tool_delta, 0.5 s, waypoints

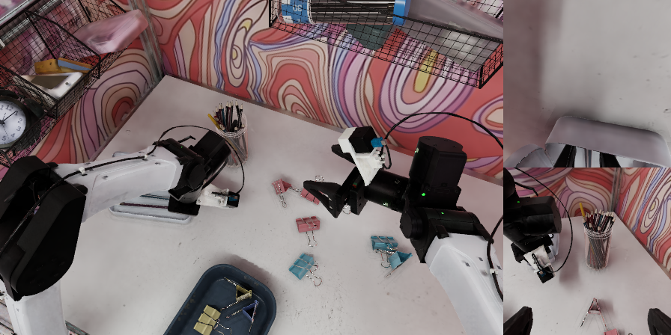R 136 507 313, -76 32 57, 61 2 79, 93. L -158 698 343, -21 95 23, -13 21 -97, 18. Camera 722, 0 85 53, 100 0 0

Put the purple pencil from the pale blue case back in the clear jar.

R501500500500500500501 L487506453476491500501
